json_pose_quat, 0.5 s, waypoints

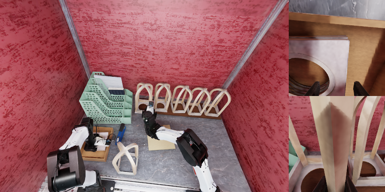R 497 41 157, 99 2 -13, 2 -100 -4, 21. L 206 381 44, 0 0 -100, -99 -12 0, 45. Camera -78 53 872, 69 4 -72, 9 -100 3
{"right": {"position": [0.497, 0.041, 0.157], "rotation": [0.021, -0.752, 0.008, -0.659], "gripper": 0.021}, "left": {"position": [0.206, 0.381, 0.044], "rotation": [0.000, -0.747, 0.665, -0.003], "gripper": 0.045}}

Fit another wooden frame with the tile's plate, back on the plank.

{"right": {"position": [0.548, 0.040, 0.135], "rotation": [0.008, -0.761, -0.003, -0.648], "gripper": 0.000}, "left": {"position": [0.206, 0.381, 0.040], "rotation": [-0.001, -0.740, 0.672, -0.001]}}
